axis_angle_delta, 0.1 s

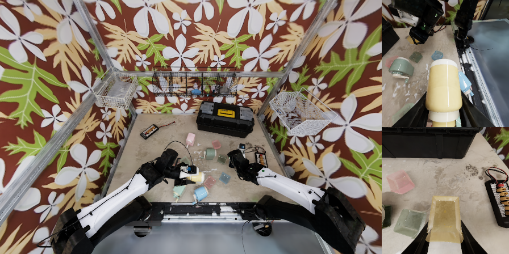R 272 -229 74, 66 -21 -72, -26 -96 4, 47. L 136 49 159, -3 -83 -56, -100 5 -3, 46. Camera -44 63 795, 63 0 -78, 0 -100 0

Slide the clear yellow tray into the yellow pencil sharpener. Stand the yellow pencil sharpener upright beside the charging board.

right position: -1.5 3.0 1.5; rotation: 0.11 -0.16 0.98 15.3; gripper: 0.2
left position: -0.5 -0.1 -0.2; rotation: -0.07 0.71 -0.70 2.0; gripper: 0.0
